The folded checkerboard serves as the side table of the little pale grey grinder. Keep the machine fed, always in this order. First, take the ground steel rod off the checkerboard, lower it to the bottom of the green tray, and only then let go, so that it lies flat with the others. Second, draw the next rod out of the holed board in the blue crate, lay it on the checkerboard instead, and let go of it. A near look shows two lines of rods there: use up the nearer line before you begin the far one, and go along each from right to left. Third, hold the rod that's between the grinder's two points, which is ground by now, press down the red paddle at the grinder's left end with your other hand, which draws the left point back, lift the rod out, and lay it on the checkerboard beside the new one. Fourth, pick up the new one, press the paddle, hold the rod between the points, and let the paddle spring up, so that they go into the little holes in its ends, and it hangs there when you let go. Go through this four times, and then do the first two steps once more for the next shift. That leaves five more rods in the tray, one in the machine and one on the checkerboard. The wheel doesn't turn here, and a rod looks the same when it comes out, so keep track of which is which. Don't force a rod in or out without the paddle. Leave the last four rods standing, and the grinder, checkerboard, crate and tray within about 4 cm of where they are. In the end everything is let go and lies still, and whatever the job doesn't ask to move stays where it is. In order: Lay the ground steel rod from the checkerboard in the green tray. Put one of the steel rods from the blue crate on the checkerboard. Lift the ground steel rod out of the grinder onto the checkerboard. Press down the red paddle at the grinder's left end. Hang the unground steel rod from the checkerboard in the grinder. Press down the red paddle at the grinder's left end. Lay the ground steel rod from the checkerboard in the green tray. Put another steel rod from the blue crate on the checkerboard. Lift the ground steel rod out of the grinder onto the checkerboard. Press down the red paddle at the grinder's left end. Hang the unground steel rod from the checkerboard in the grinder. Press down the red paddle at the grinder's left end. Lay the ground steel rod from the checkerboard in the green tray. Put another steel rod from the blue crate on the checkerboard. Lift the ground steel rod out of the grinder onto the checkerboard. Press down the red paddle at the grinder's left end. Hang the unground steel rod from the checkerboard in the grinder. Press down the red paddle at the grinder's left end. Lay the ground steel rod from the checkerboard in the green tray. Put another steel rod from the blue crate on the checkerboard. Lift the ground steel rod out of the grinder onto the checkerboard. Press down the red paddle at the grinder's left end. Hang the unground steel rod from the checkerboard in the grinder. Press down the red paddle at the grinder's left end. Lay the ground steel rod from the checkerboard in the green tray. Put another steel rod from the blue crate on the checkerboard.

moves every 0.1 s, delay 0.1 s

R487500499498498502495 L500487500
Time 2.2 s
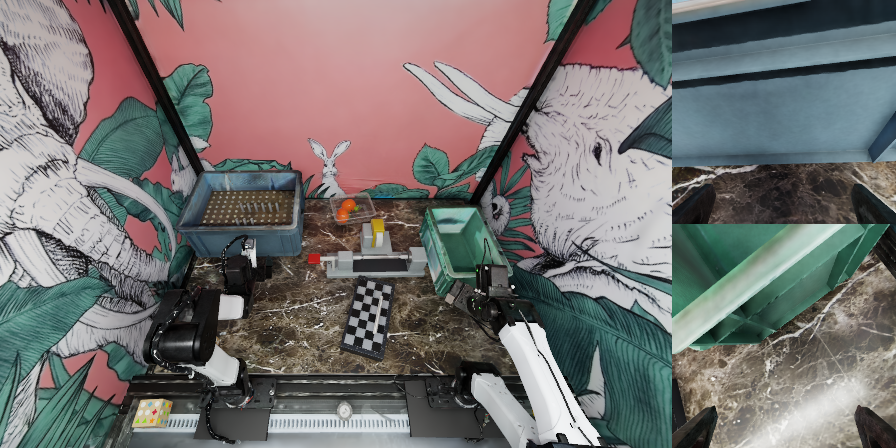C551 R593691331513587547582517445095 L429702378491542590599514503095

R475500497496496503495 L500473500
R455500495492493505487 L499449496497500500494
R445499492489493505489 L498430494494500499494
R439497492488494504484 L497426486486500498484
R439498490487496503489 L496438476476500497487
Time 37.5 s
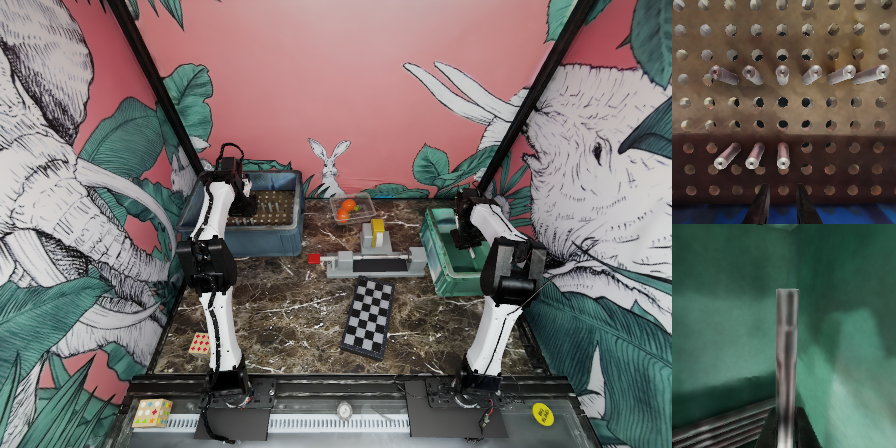C551 R616701385539592509592461502011 L423683408500594535600499501020

R511540512503500500490 L501515504498500500500
R506541509 L501519504496500500500
R503539506 L501521505497500500500
R501537504 L501526506497500500500
R501533502 L502529506497500499500
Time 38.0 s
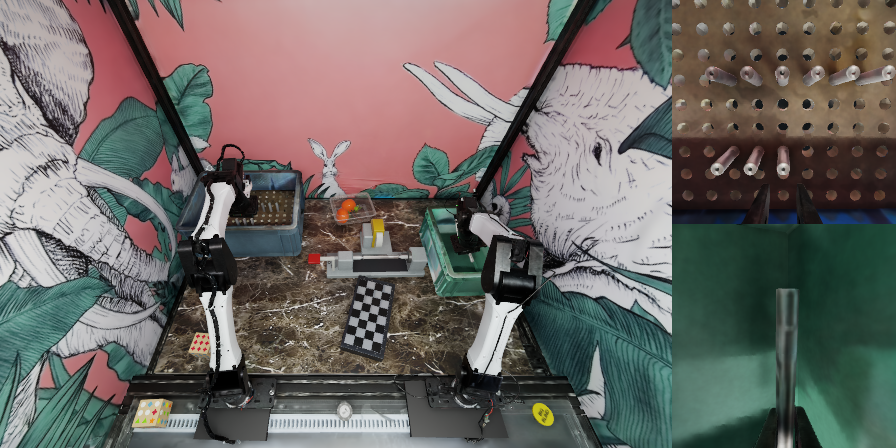C551 R620710387540591513592460500011 L423685409500594534600499501020

R501531502 L502532506497500499500
R500529500 L502530506
R500527500 L501529506
R500524499497500501490 L501524505
R500522498497500501490 L501521504
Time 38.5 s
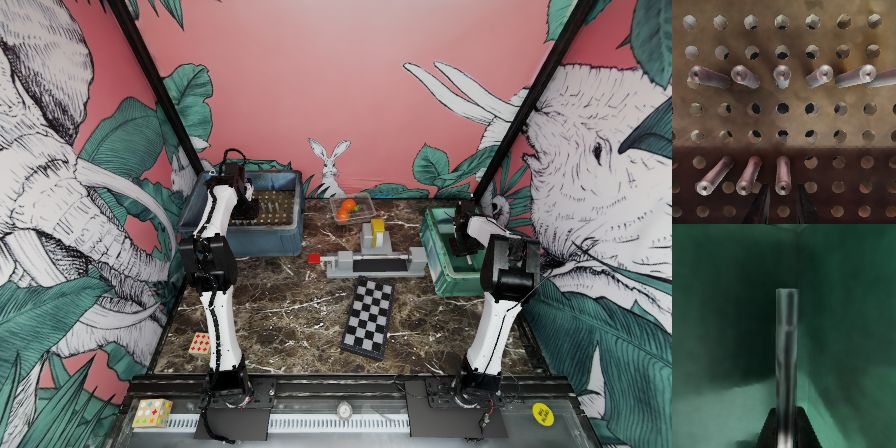C551 R620714388540591514591460499011 L423690410500594534600499501020

R500521498497500501490 L501519502
R500521497496500502490 L501518502497500500500
R500520497496500502490 L501519501497500500500
R500520497496500501490 L502516501497500500500
R500517497497500501490 L502510500
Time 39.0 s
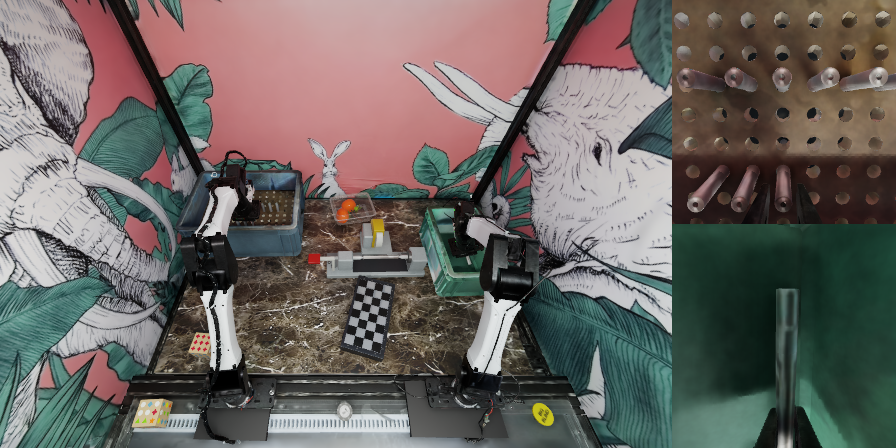C551 R620716388540591514592460500011 L423693411501594533600499501020

R500510498 L501503500
R500503500
L499497500
L499497500
L500497500
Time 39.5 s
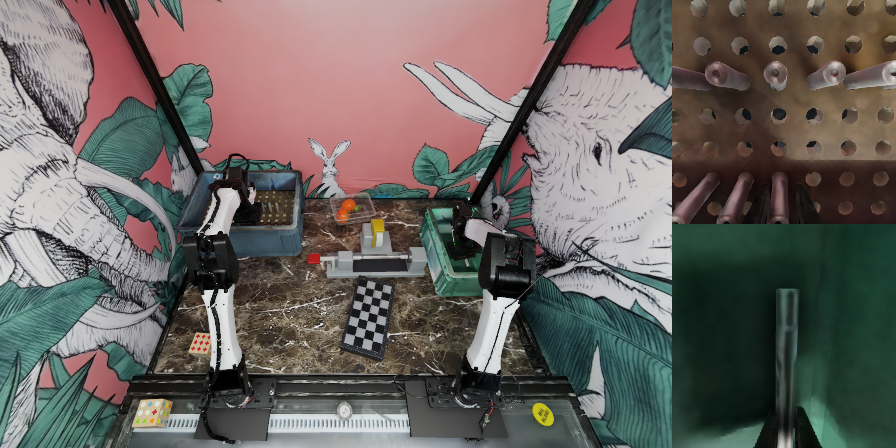C551 R620720387540591511592460501011 L424695411501595532600499501020

L499498500
L499498500
L500498500
L500498500
L500498500
L500498500
L500498500
L500498500
L500498500
L500498500
L500498500
L500498500
L500498500
R500501500500500501514
R500501500500500501507 L500498500
R500501500500500501505 L500498500
R496502499 L500498500
R496502498
R496502498
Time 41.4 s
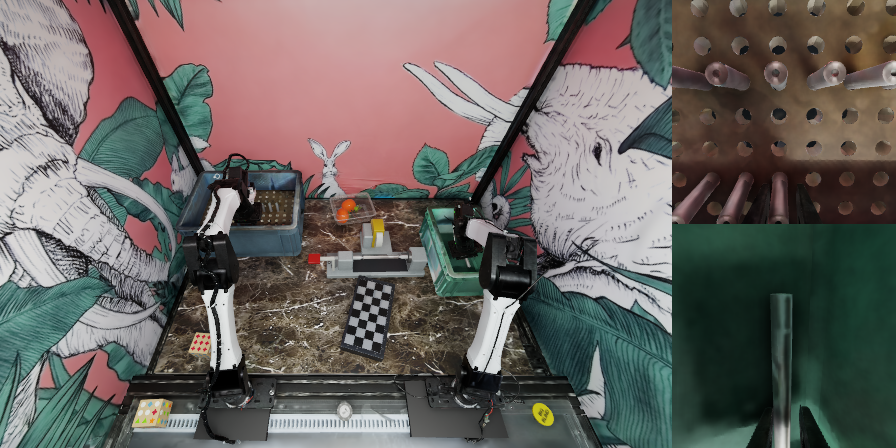C551 R621719388540591512592460500018 L424695411501595532600499501020

R497502498
R497502498 L499498500500500500495
R498502498 L499498500500500500495
R499492498 L499498500500500500495
R499483497 L500500500500500500495
R499463499 L500501500500500500495
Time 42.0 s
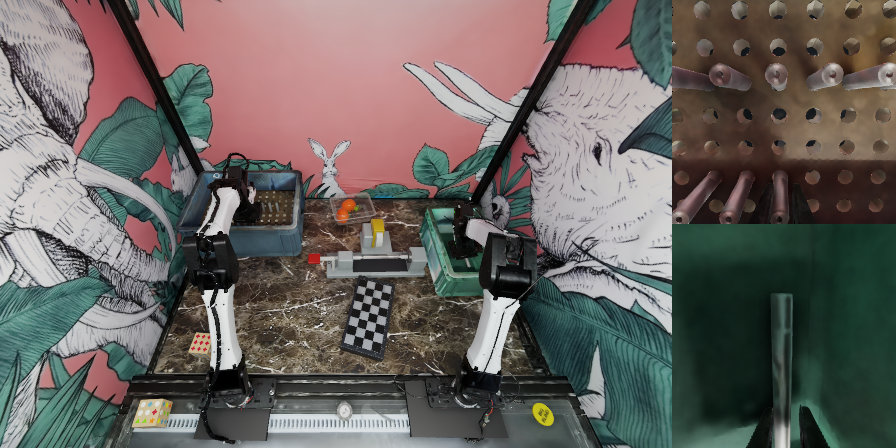C551 R620719387539591512592461500018 L423695411501595532600499501013

R499444501 L500501500500500500495
R495422503503500499500 L500501500500500500495
R490408501503500498500 L500501500500500500495
R484402497503500498500 L500494500501500500509
R481404494 L500487500
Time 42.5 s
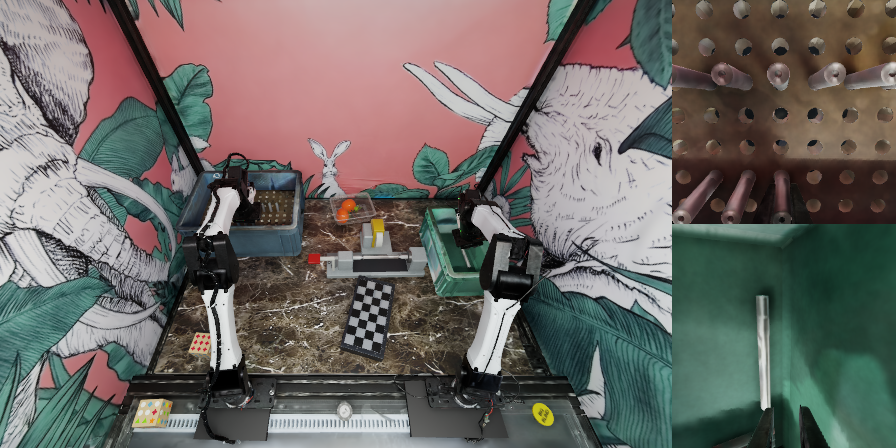C551 R619701390538592511592462502018 L423695411500595532600499501011

R479422487499499499500 L500472500504500500500
R479438482496497500500 L500458501508500500500
R469461479492488502500 L500446501512500501500
R458477480489480504500 L501433501516500501500
R444490481488470506504 L501420503521500501500
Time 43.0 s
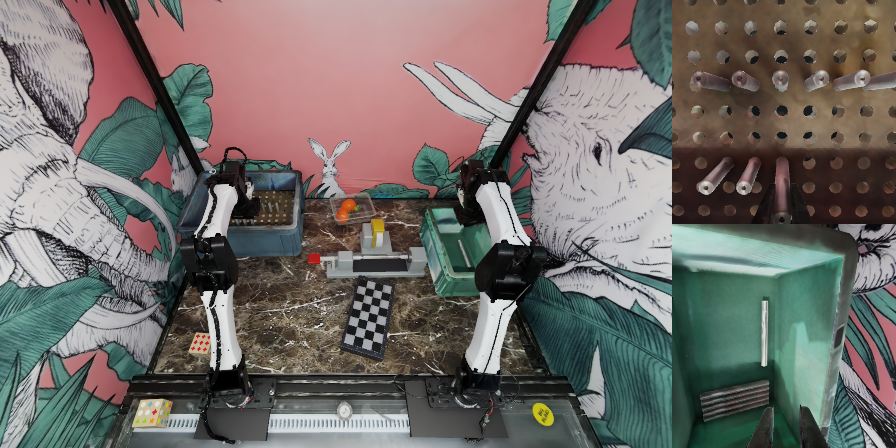C551 R610676390536592515593463508018 L423686410500593536600500501011

R435489484490463507500 L500414505524500502500
R432488486493460508505 L502414505525501502500
R431487485495458509500 L505415506526501503500
R432490485495458509505 L515422499523502504500
R432494485493458509500 L525427493521503505500
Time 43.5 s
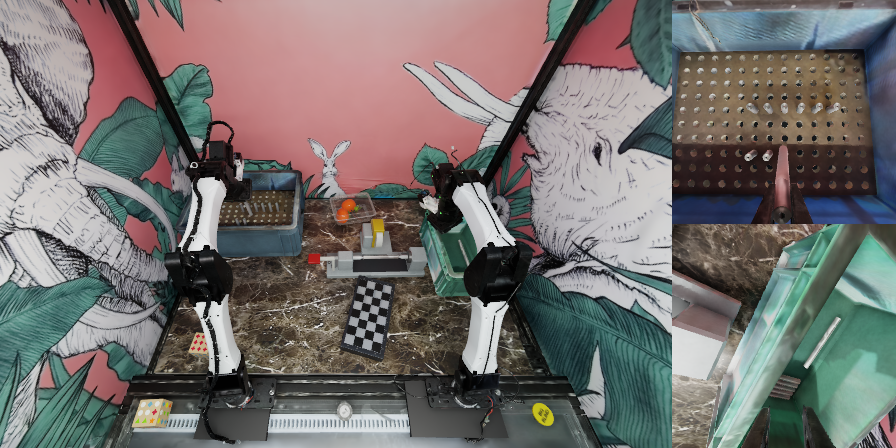C551 R585678386520597513581476553023 L424659410498582557600502501011

R432499486493457510500 L538435484517504505500
R432504486493457510500 L545442477513504505500
R433509488494457511505 L547459468509504505500
R433515489494457511505 L548476461505503505500
R436521490494458511505 L546489453503502505500
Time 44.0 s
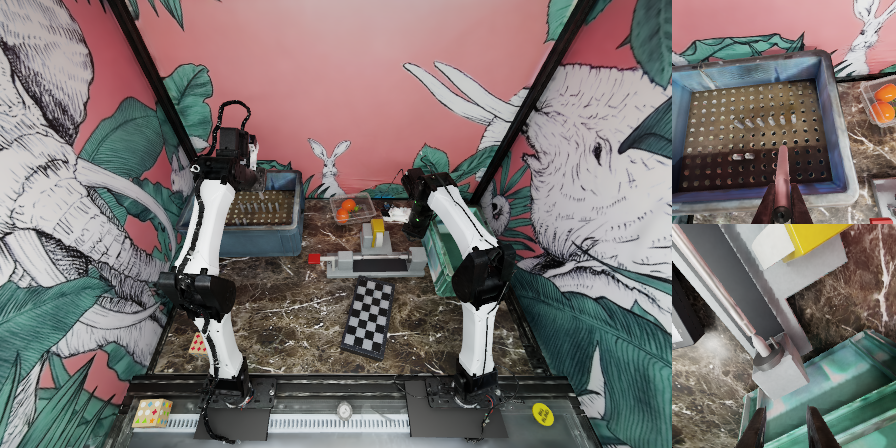C551 R559681381502600508545492589029 L442638400499573569599508493011

R439523492494460510500 L546492451503501504500
R452522495496467509500 L546499451505501503500
R464519497498474508500 L546503452507500502500
R480508499500483507500 L545514455511499501500
R489501499501490505500 L546517462515499499500
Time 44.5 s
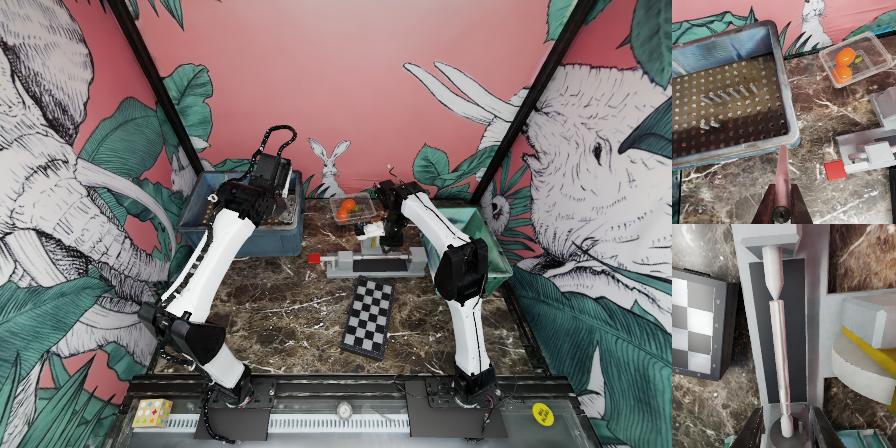C551 R540691378491600498505503600032 L465640375502574568597514482011

R494499499501494503500 L547521467518498497500
R496499498500497502500 L549520472520498494500
R497499497 L550520474521497491500
R497498497 L551519475521497489500
R497498497 L552518475520497487500
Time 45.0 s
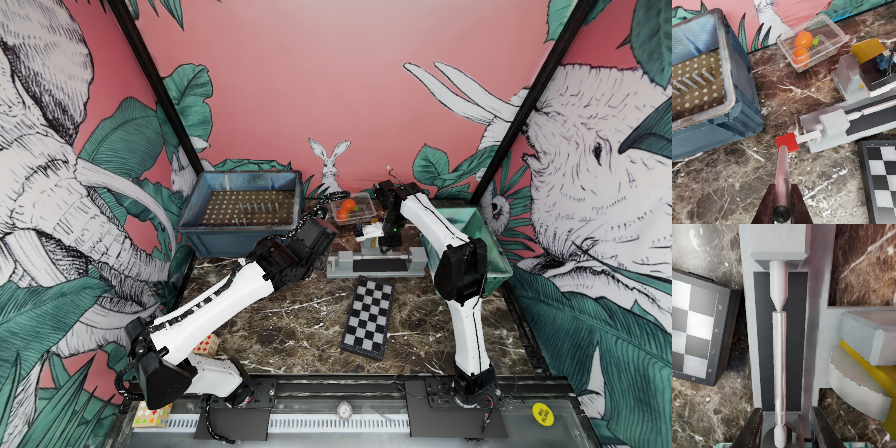C551 R539692378489599498499502600032 L486656355508566575595518474011

R498498498 L553518474520497485500
R498498498 L553520474519497483500
R499498499 L554525474518497483500
R499497499 L551531478516497483500
R500497500 L548534480515497483500
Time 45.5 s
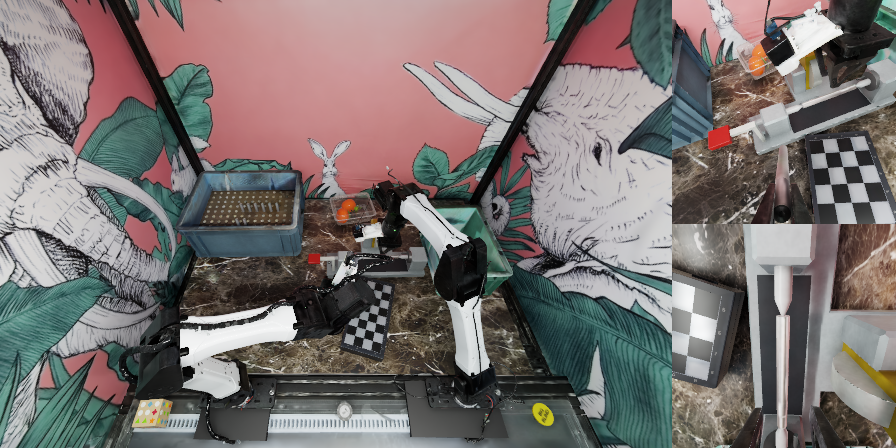C551 R538692378488599497499503600032 L508671338521552583594513468011

R501497500 L535532488513497483500
R500497500 L526528493511496484500
R501497500 L514521499509496486500
R501497500 L507517501507495489500
R500497500 L501515499504495492500
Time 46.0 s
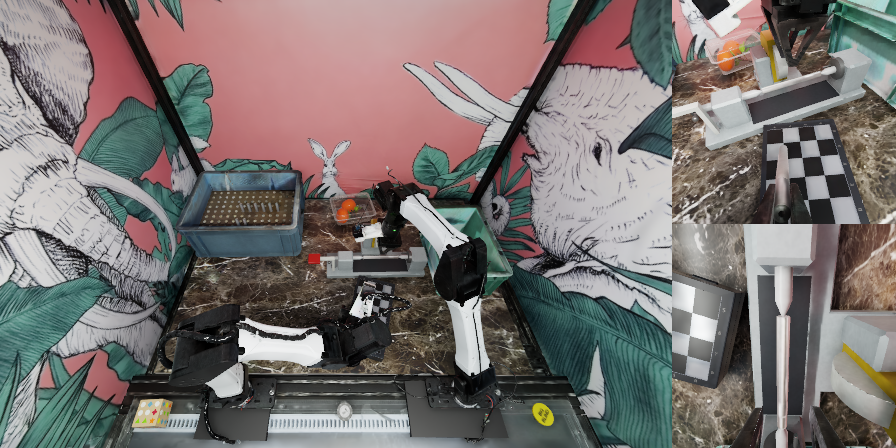C551 R538692378488599497498503600032 L520687332528542587594506467011

R500498500 L499515494502496494500
R501498500 L496519489497496497500
R500498500 L493523486493496500500
R500498500 L491529486489496503500
R500498500 L491536485485498506500
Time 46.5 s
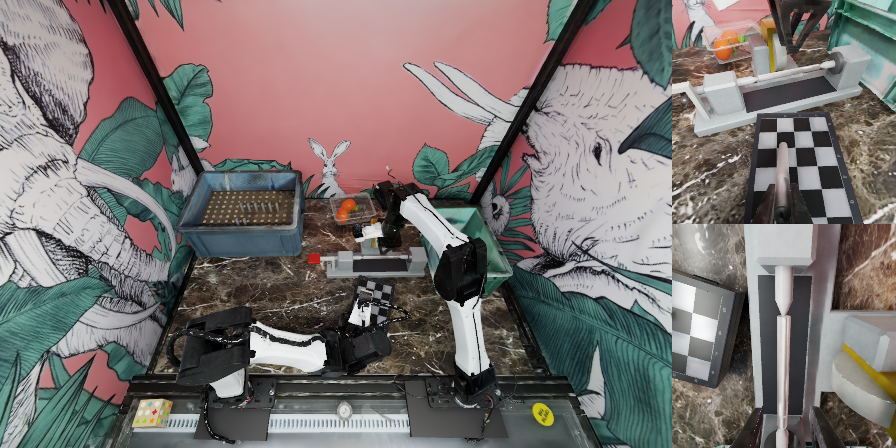C551 R538692378488599497498503600032 L520692328528542586595499470011

R500498500 L492541486483499508500
R500498500 L492545487482500509500
R500498500 L492544488483501510500
R500498500 L493540490484501509500
R500498500 L495532493487501507500
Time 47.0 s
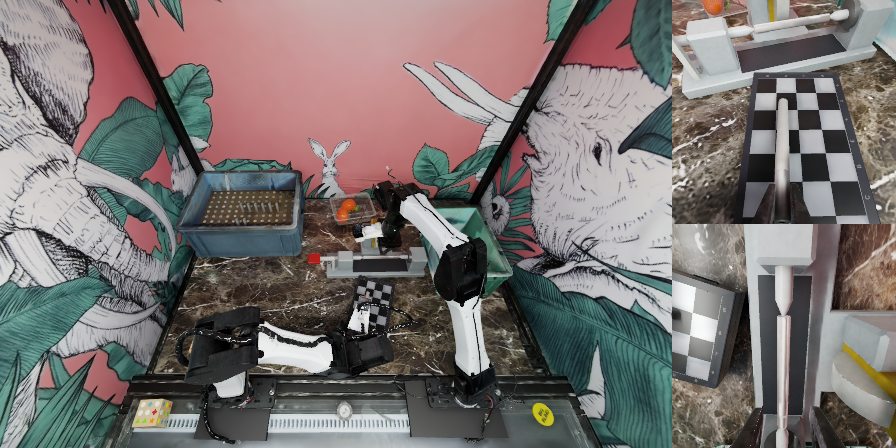C551 R538692378488599497498503600032 L519702324525557578596498470011

L496525496490500506500
L496519498493500505500
L496515499495500504500
L496513499497500504500
L496512499497500504500
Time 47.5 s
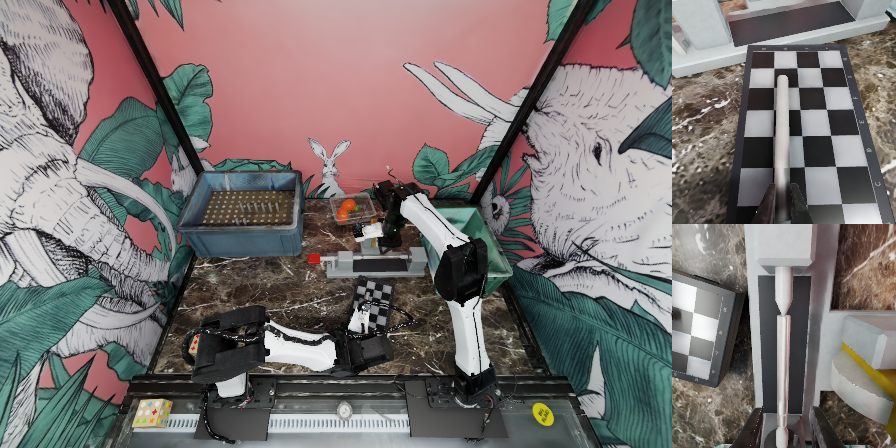C551 R538691378488599497498502600032 L519707322524564573595498470011

L496512499498500504500
L496511500498500504500
L496510500498500504500
L496506500
L497502501
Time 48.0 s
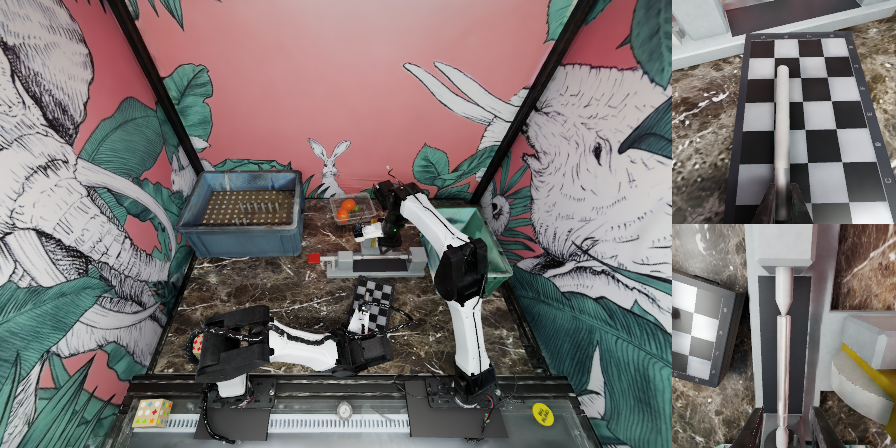C551 R538691378488599497498502600032 L518709322523567571595500470011

hold
hold
hold
R500499500 L499500501501499500533
R500499501 L499499501501500500533
R500499501 L500491500501500500518
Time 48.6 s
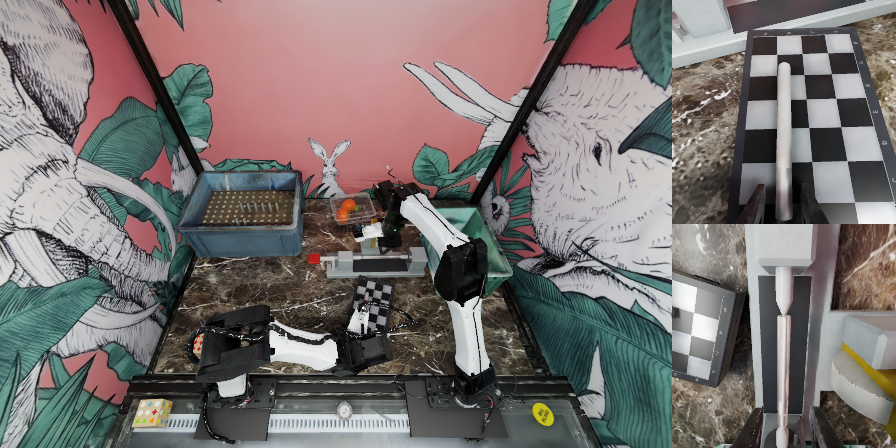C551 R538691378488599497498502600032 L517710322521567571595501470034

R500501501 L501483500
R501502500 L503469501
R501502500 L506455502501500497500
R501502500 L502448509499498498500
R501502500 L495450515496497501500
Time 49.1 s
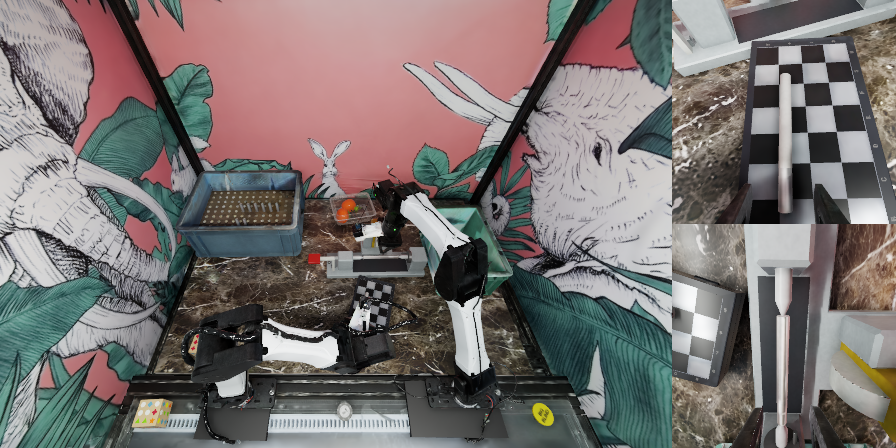C551 R538691378488599498498502600032 L518704323520568571595502470043

R501502500 L480460528490494507490
R501502500 L468468535485494511490
R501502500 L458473542480494512486
R501502500 L454475543476495512491
R501502500 L453478542474496510487
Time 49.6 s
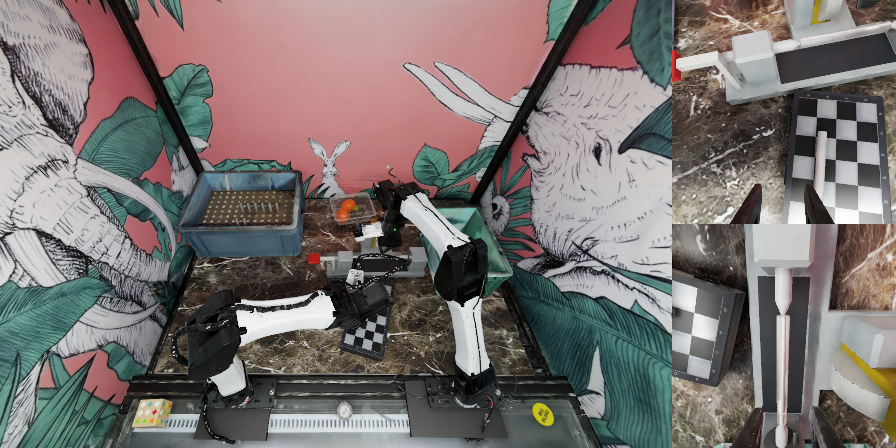C551 R538691378488599498498502600032 L510688340507578562599504485028

R500502500 L455482541472497508492
R500502500 L455495538471498505488
L457502536470498502492
L461505532472498498491
L467504530474498495495
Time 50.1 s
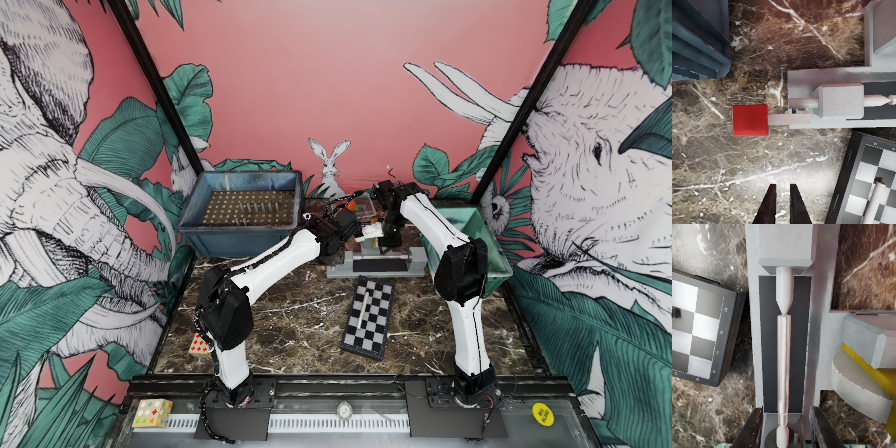C551 R538691378488599497498502600032 L490681364495593536600505500008

L478507518480501494494
L487509509484502495500
L497508496489504497500
L505503494494505497500
L507500494498505498500
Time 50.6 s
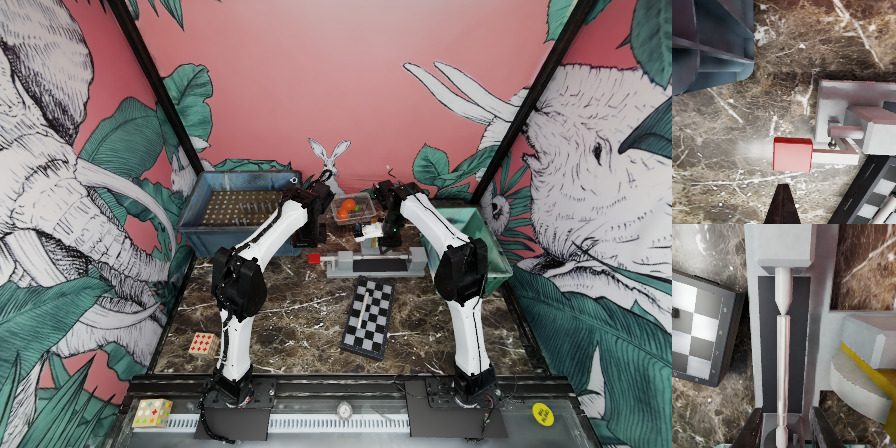C551 R538691378488599498498502600032 L480684374498599515600501506000

L507498497499504498500
L506498497500504499500
L505498498500503499500
L505497499
L504498500
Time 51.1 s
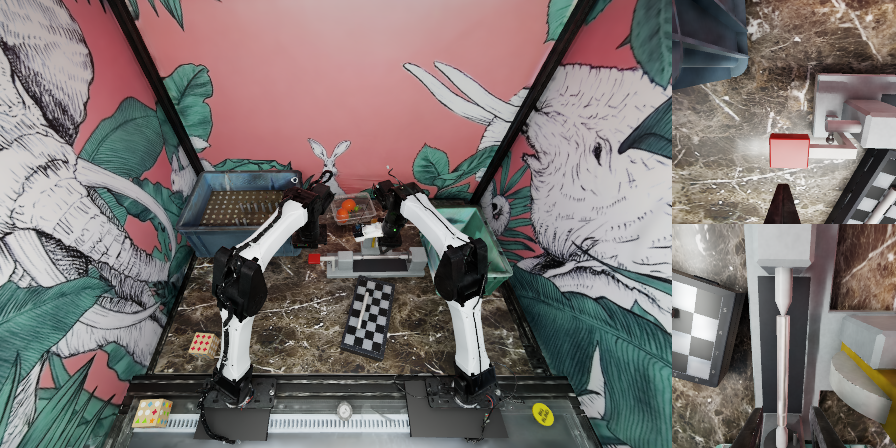C551 R538691378488599498498502600032 L480684373500599513600500503000

L503498500
L502498501
L501498501
L501498501
hold
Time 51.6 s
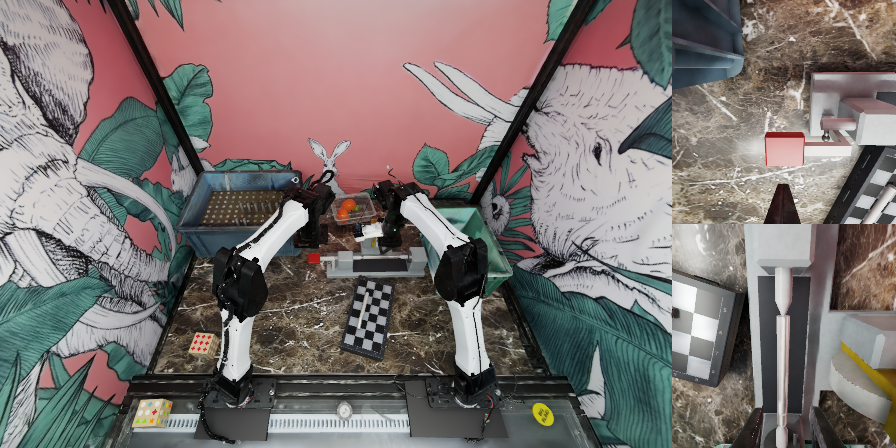C551 R538691378488599498498502600032 L481684373500599514600499502000

hold
hold
R501507500 L500504500
R501513500 L500508500
R501520500 L501514500
R500521502 L502520500
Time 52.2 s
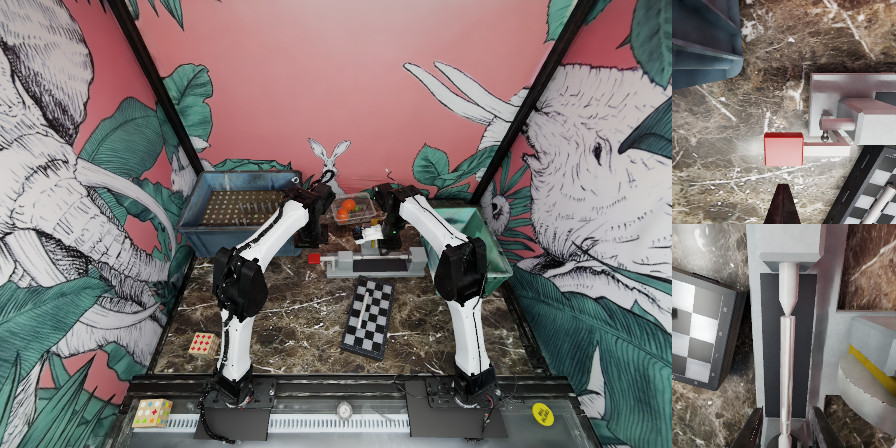C551 R538695377489599495498504600032 L481684373500599514600499502000

R500519504503500501500 L502520501
R499515506504500502500 L503518502
R498508508505500502500 L502513502
R498504508505500502500 L501509502
R498498507505500502500 L500505501
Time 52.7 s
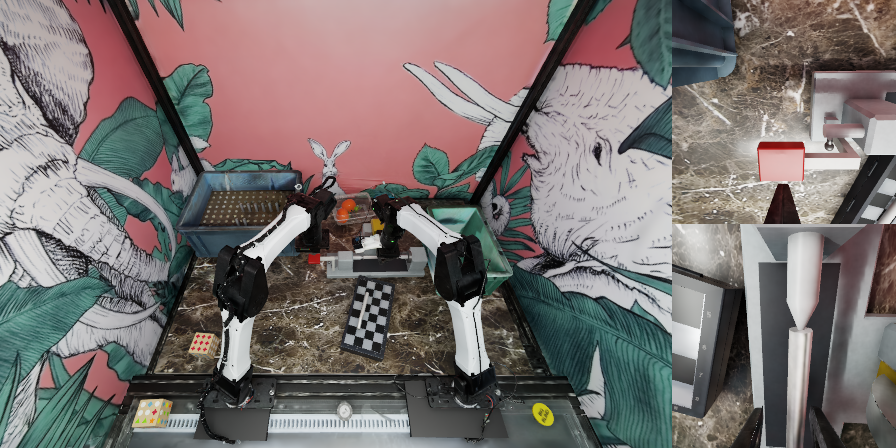C551 R539705376489599494499506600032 L482689373500599513600500501000

R499495506504500502500 L499505500
R500493504503500501500 L499505500
R500492503503500501500 L499505499
R500492503 L499504499
R500492503 L499502500
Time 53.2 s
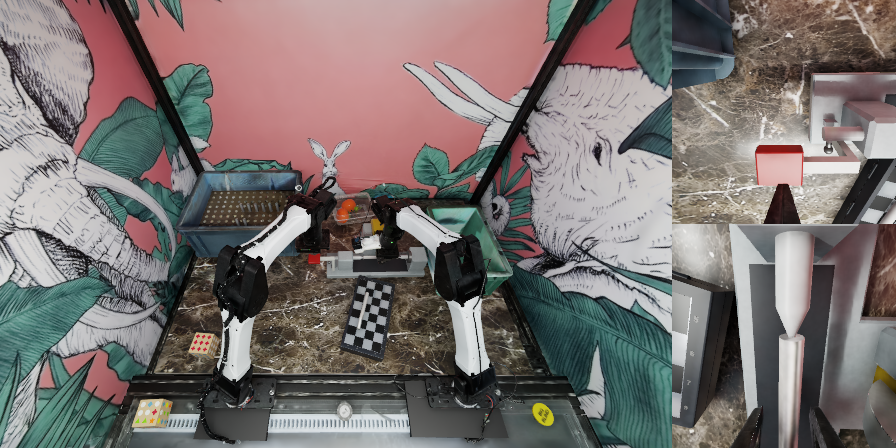C551 R538706377489599495499504600032 L482690373500599513600500501000

R501492502
R501493502
R501496501
hold
hold
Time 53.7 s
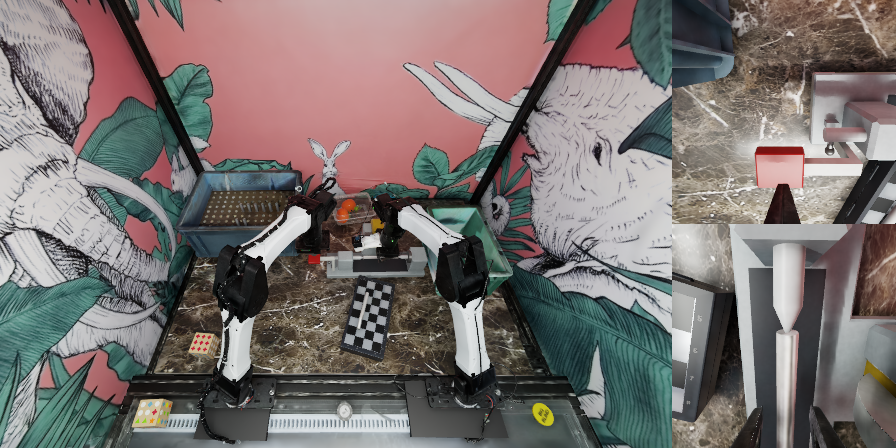C551 R538704377488599498498502600032 L482691373500599513600500502000

hold
R500501500500500500468
R500501500500500500468
R500501500500500500486
R500501500500500500490
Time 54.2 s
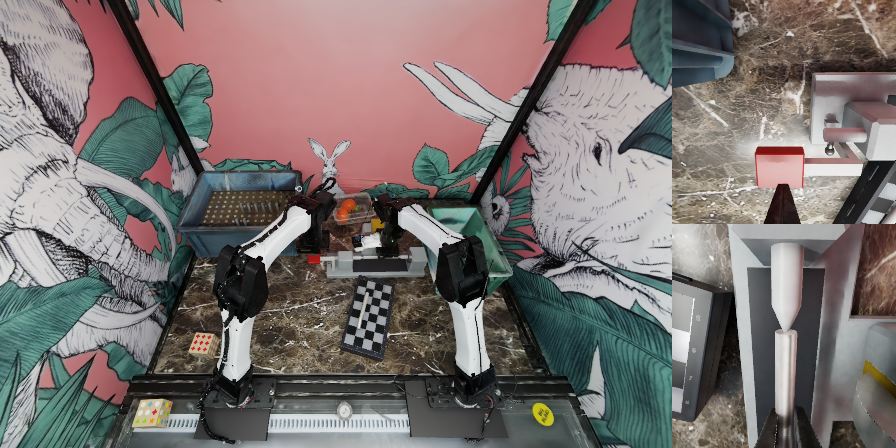C551 R538704377488599498499502600011 L482691373500599513600500502000

R500501499500500500490
R500501500500500500490
L500502500
L500504500
L499509500
L498514500
L495521499
L493523501
L491523502
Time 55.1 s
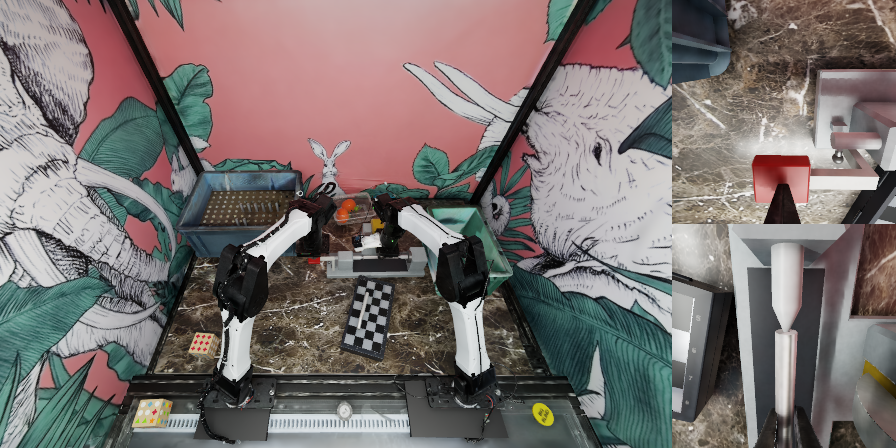C551 R538704377488599498498502600011 L481696372499599512600501502000

L491520504503502498500
L492524504501502498500
L490530503
R498500499 L492530503
R497500499 L495529503
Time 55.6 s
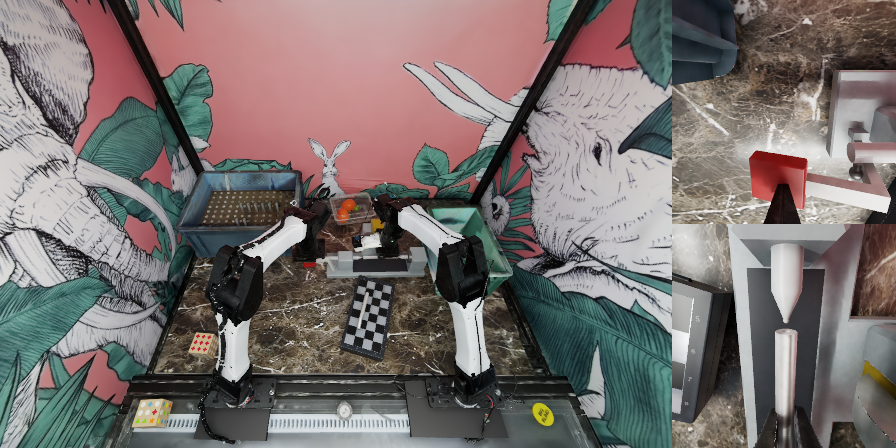C551 R538704377488599498498502600011 L478701371500599514600500502000

R496500500 L499523503
R494500500 L501521503
R494500500 L502519503
R495500500 L502519503
R495500500 L502519503
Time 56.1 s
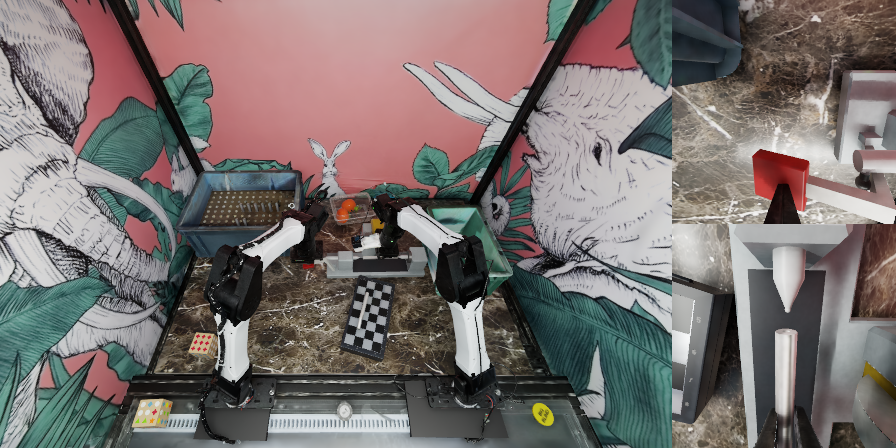C551 R538704377488599498498502600011 L477702371500599514600500502000

R496500501 L502519503
R496500501 L502519503
R496500501 L502519503
R497500501 L502519503
R498500501 L502519503
R499502500 L502519503
R500503499 L502519503
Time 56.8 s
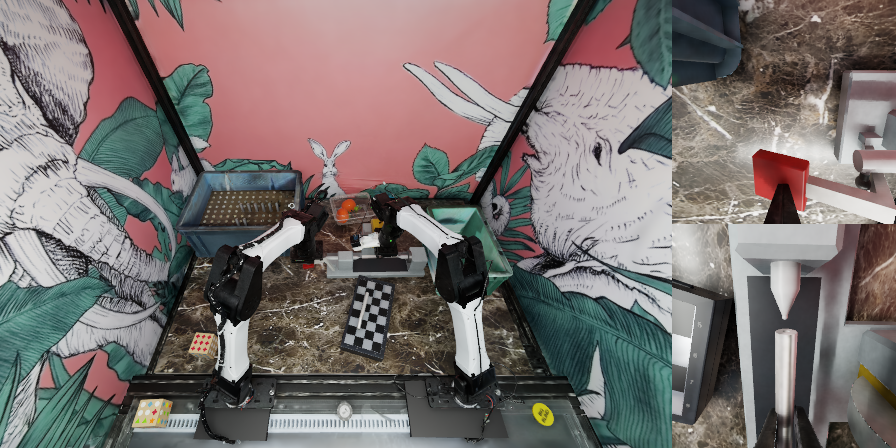C551 R537703378488599499498501600011 L477702371500599514600500502000

R500504499 L502519503
R500503499 L502519503
L502519503
L502519503
L502519503
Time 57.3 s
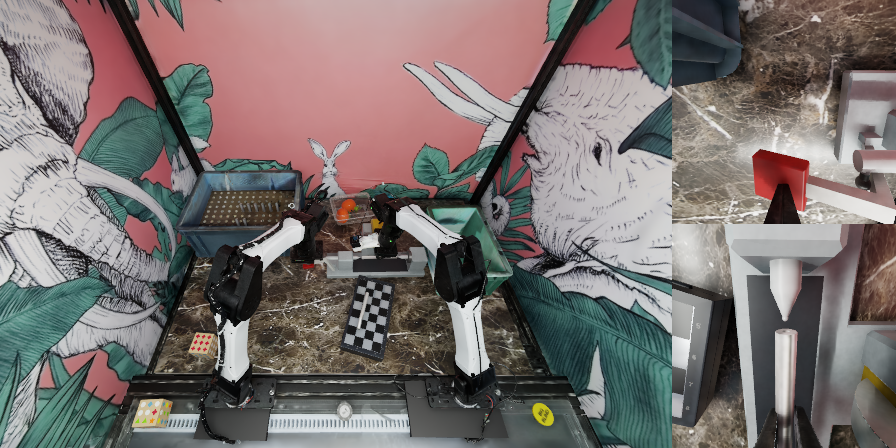C551 R537704377488599498499502600011 L477702371500599514600500502000

L502519503
R500492500 L502519503
R500484500 L502519503
R500474500 L502519503
R500468499 L502519503
R501472494498504499490 L502519503
R502479489496508498490 L502519503
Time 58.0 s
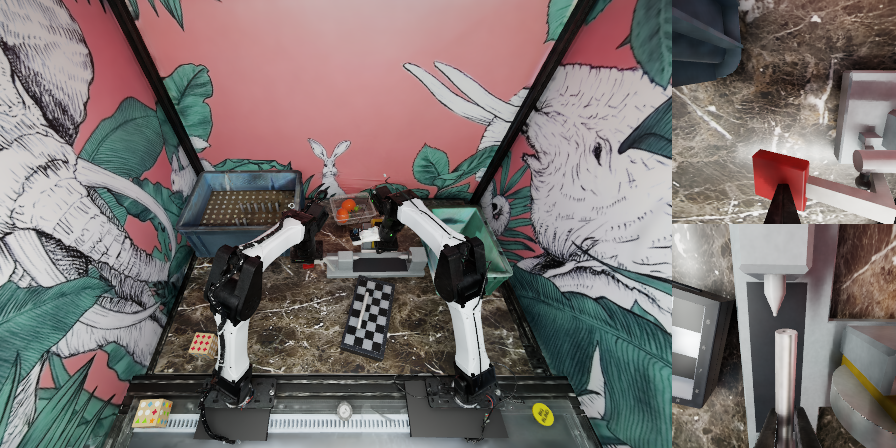C551 R536696379487599501499499600011 L477702371500599514600500502000

R503491478494517497490 L502513503
R502496472494526496490 L503507503
R501496466496534495490 L506497503
R499489465500539496490 L510488503
R498485467504543497490 L513483501
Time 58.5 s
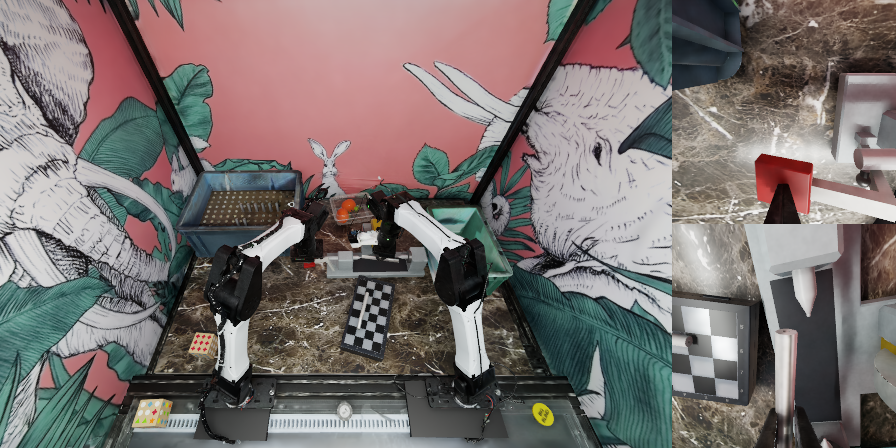C551 R535696369493599493523509597011 L477700373500599516600499502000

R498487470506546497490 L514484497497501501500
R497492472506547497490 L510490493495500502500
R497497473506548497490 L508490493495500502500
R497500472506548498490 L503494494495500502500
R497499472508548499490 L500499496496500502500
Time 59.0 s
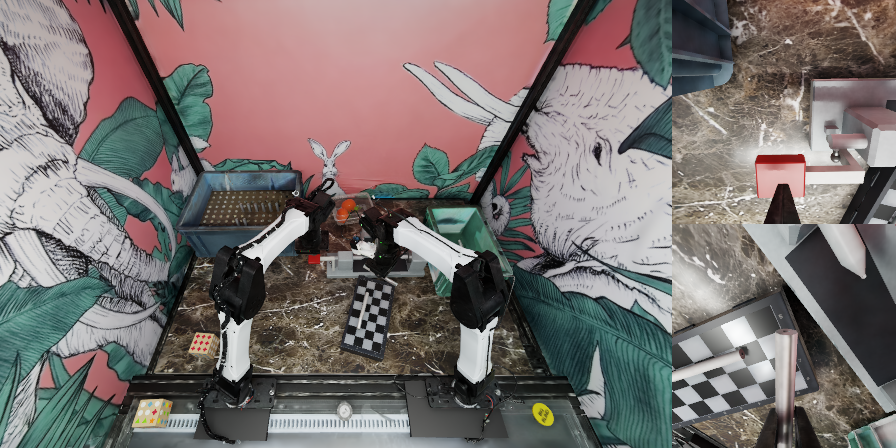C551 R533695353498600496568504574011 L482691374502599517600498501000

R497498472509548500490 L499505495496500502500
R496497473510548500490 L500507496497500501500
R496498474510549501490 L500506497
R496500474511549501490 L501506498
R498505476511548502490 L501506498
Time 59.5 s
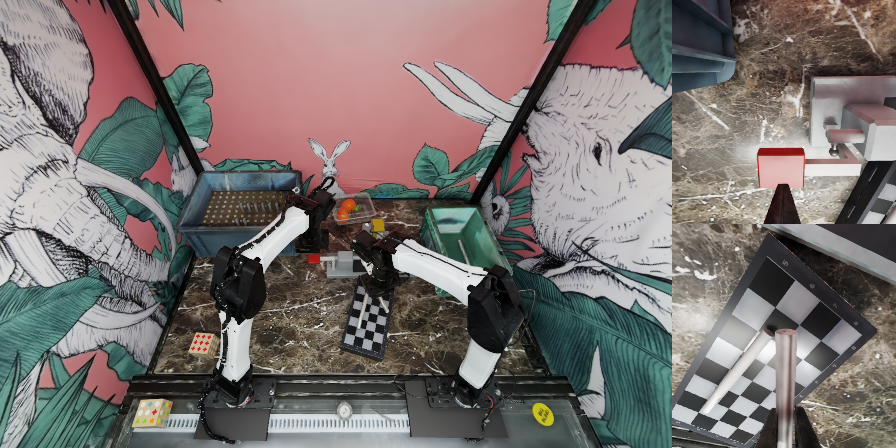C551 R530698338502600501596498529011 L482690373501599516600499501000

R498508478511548502490 L501505498
R499514486511541503490 L501503498
R499519493511535503490
R500521501510524503490
R500520507509516503490
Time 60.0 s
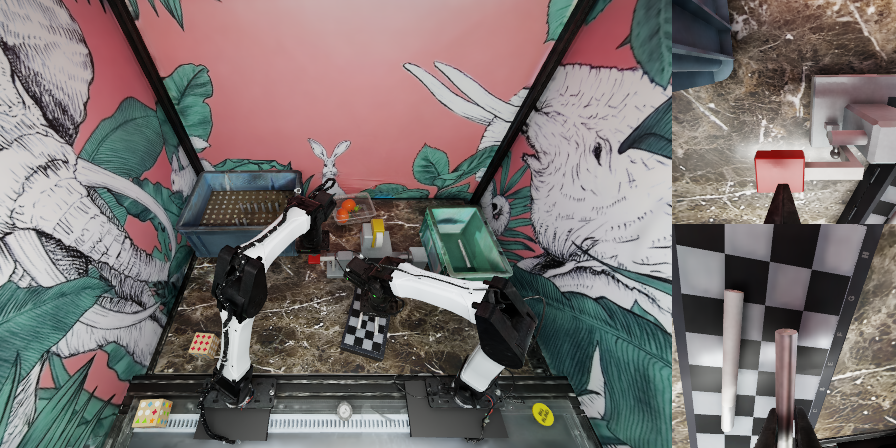C551 R529705327505600505598496483011 L482691373501599515600499501000

R500516511508509503490
R501514511507505502490
R502511511506503501490
R503510510505502500490
R505507509504502499490
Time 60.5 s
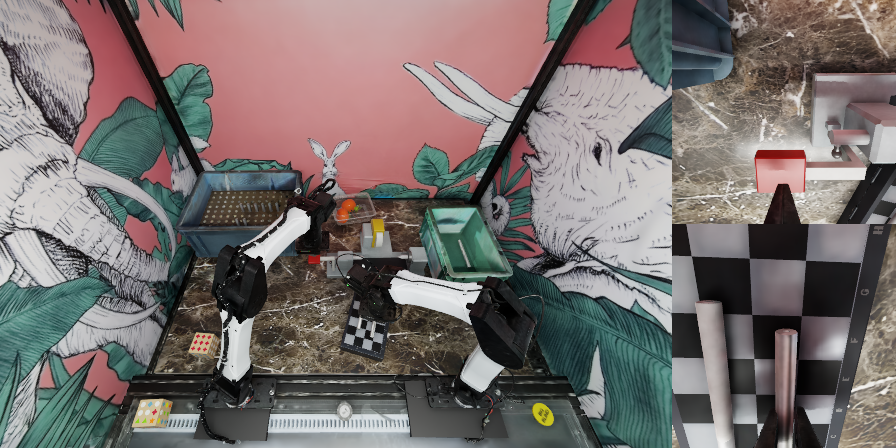C551 R528710328502600509596500474011 L482692373500599514600499501000

R506506507504502499490
R506504506503501499514
R507504505503501498512
R507497504503501498510
R507490504503501498500
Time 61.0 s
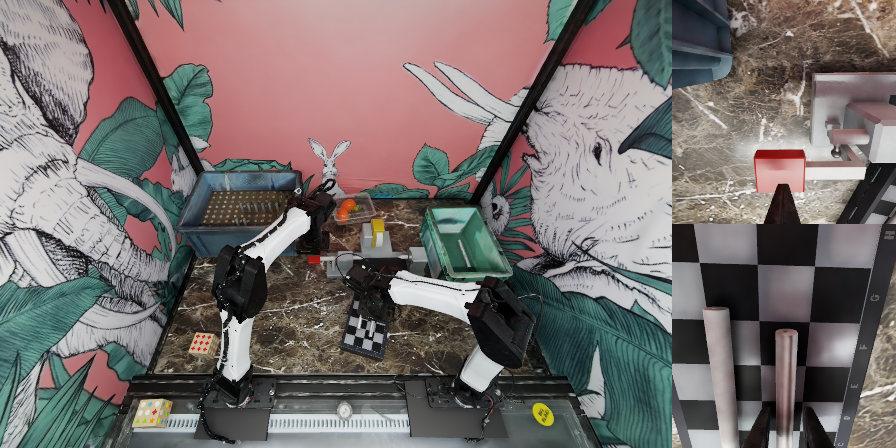C551 R528711329502599510596501473022 L482692373501599514600499501000

R506480504502501498500
R505470504
R499465507503501500500
R497466507503502500500
R490472508503502499509
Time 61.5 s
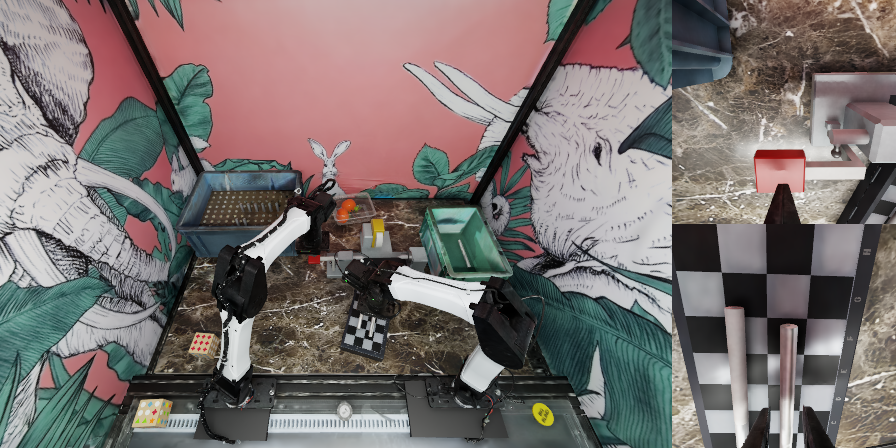C551 R527705330502599510596501473022 L482692373501599514600499501000

R483478509502503498509
R482488508501503498509
R483497506500502497505
R494501502500502496500
R499499502501501497500
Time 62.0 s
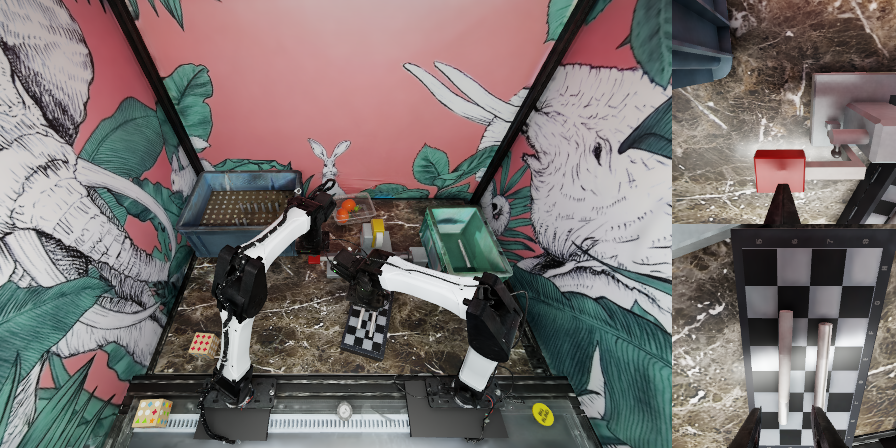C551 R519699333502599511596502471034 L482692373501599514600499501000

R502498501
R502497502
R502497502
R501497502
R501498502
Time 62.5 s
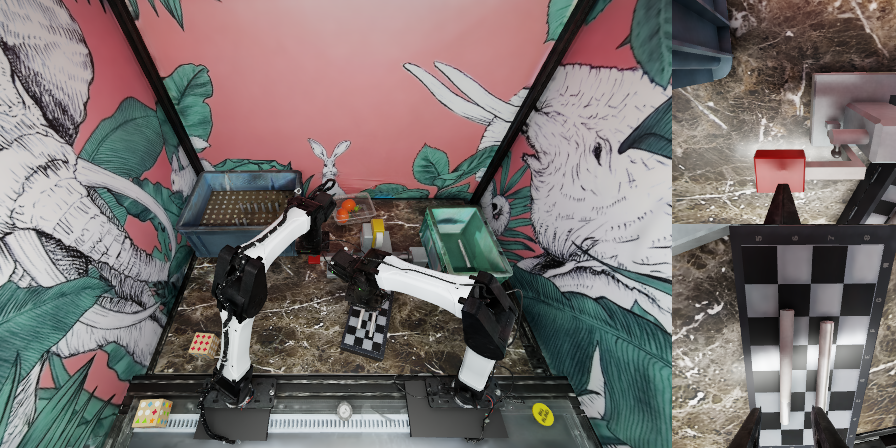C551 R519699333503599511595500470035 L482692373501599514600499501000

R501498502
R501499501
R500499501
hold
hold
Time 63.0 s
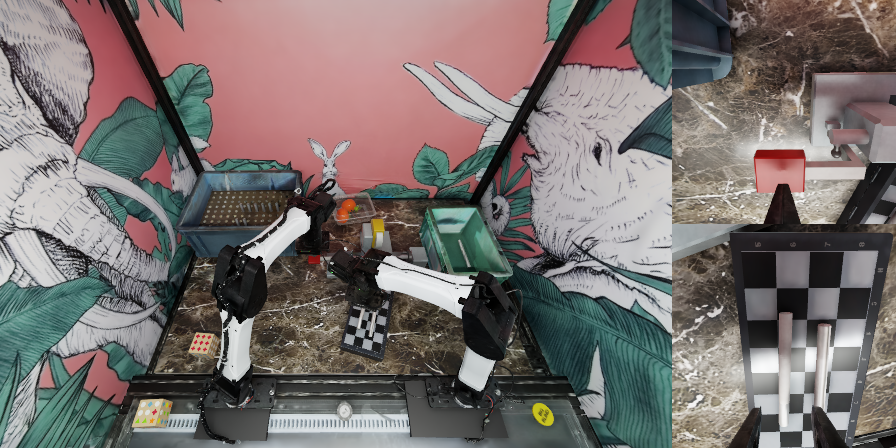C551 R519698333504599513595500470035 L482692373501599514600499501000

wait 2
R499504500
R499509501
R498517501
R497525502
R499531501
R499531501
R499526501
R499522501
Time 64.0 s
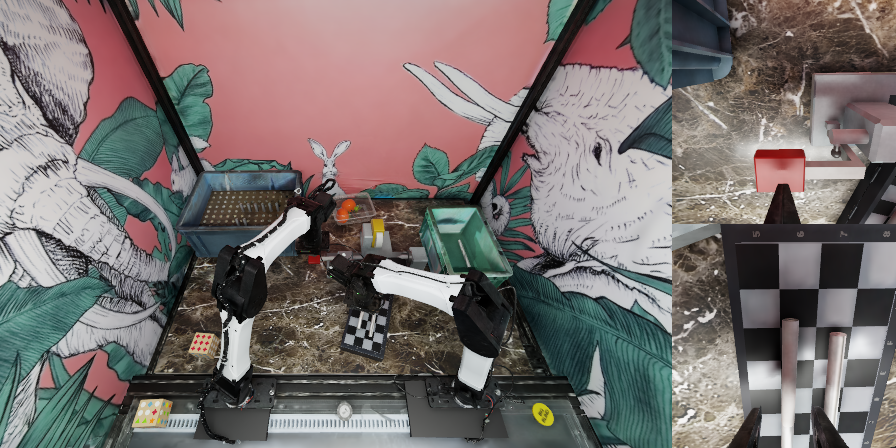C551 R519705334505599512595499470035 L482692373501599514600499501000

R499518500
R501517499
R501515499
R502514499
R502512499
